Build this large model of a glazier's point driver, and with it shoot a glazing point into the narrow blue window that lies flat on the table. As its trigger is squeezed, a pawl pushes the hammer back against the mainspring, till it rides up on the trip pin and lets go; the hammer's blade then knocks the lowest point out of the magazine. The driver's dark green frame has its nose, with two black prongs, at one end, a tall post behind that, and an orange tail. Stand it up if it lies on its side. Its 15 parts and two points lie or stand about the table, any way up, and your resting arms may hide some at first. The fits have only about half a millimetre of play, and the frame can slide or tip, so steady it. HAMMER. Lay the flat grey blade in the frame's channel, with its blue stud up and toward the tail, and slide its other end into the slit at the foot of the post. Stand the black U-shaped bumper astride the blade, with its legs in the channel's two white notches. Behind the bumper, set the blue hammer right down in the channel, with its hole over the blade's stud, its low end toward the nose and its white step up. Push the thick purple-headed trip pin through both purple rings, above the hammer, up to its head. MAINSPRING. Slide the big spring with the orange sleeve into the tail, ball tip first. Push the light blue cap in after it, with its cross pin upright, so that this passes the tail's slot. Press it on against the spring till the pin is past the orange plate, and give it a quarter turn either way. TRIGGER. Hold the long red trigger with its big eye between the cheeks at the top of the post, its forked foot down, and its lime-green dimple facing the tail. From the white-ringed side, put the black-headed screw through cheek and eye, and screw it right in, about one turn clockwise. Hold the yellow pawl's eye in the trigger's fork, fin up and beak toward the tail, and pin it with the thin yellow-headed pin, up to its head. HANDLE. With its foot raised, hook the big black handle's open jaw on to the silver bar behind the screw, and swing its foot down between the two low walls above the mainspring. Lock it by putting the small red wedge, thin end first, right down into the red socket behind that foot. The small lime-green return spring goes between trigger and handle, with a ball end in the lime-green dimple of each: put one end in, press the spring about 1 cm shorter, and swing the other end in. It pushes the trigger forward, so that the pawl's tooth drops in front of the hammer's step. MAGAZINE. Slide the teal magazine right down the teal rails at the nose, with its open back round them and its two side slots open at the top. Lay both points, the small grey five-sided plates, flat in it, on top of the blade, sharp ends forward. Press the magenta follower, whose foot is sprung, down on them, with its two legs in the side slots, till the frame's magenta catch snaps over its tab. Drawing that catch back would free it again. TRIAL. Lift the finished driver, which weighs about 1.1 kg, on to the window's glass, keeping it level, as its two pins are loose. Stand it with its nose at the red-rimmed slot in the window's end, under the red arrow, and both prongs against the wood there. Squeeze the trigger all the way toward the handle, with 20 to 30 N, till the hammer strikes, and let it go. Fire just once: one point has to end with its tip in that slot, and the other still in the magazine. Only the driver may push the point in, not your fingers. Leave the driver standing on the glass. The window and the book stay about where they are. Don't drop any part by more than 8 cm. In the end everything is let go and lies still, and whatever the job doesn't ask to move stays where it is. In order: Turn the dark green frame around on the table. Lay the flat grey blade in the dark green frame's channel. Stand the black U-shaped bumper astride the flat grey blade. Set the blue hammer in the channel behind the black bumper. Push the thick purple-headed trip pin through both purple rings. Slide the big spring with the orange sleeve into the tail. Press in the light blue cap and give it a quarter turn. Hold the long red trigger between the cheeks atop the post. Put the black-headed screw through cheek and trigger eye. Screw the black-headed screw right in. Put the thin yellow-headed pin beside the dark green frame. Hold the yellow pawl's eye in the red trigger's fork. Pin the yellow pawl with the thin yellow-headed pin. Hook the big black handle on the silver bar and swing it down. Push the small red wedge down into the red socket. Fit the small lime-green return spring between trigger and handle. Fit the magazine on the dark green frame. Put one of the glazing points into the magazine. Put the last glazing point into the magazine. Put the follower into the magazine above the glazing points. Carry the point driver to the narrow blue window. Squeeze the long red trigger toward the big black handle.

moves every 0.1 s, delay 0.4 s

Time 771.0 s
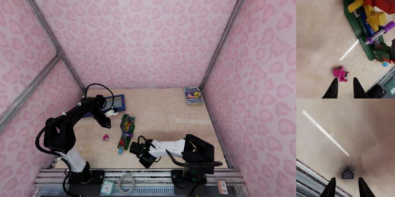C550 R502717300500600501565499576037 L432697349525596486568472433026

R500502502
hold
hold
hold
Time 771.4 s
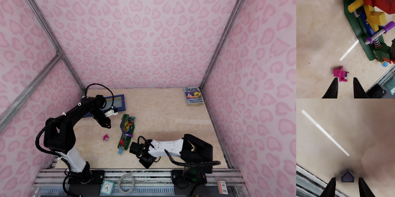C550 R502719300501600501565499576037 L432697349525596486568472433026

hold
hold
R500500499500500499462
R500500500500500499462
